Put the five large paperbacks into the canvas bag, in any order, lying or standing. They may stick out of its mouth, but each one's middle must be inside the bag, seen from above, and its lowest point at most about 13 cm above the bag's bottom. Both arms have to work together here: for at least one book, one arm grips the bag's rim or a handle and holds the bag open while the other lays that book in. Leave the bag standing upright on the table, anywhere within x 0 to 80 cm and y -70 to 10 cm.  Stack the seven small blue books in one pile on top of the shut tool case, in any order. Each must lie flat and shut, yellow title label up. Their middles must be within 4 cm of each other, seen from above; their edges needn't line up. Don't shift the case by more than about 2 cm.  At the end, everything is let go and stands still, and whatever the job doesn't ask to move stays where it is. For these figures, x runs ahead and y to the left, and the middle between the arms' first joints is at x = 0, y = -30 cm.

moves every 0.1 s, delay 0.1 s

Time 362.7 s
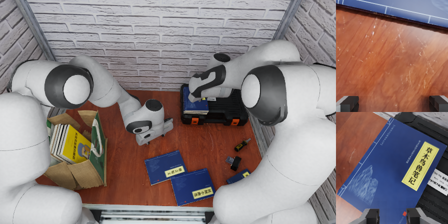C551 R553685421492599513585500553029e570569318 L491722379500600503416501446078e432584336

L509513502496500499500
L508512502496500499500
L507510500497500499500
L505506499
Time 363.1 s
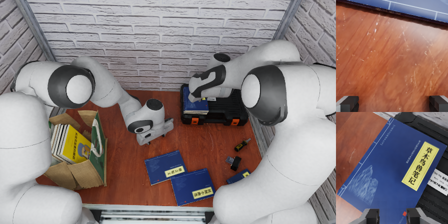C551 R553685421492599513585500553029e570569318 L492724379500600500416500446078e432585337

L504502499
L502502498
L502502498
L502495499
L501488499
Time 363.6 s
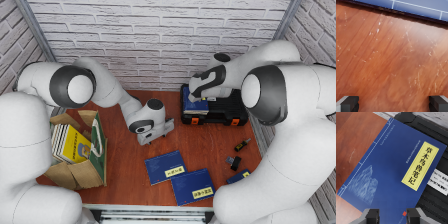C551 R553685421492599513585500553029e570569318 L493725380500600500416500446078e432586338

L500470500
L497452501
L497448478502503501486
L497448454504505502486
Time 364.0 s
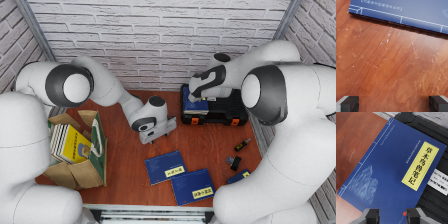C551 R553685421492599513585500553029e570569318 L496720379503600497416500446073e431585337

L499461424504508503480
L499474402504509504490
L499482394504509503474
L500487394505509502492
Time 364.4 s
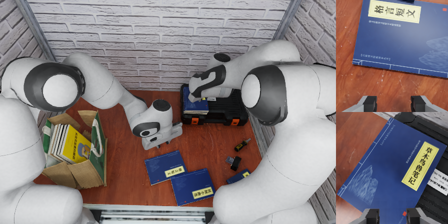C551 R553685421492599513585500553029e570569318 L502712361502600496411500454038e432577328

L500488400505509502476
L499489407506509502493
L495501429507506501488
L491514450507504501500
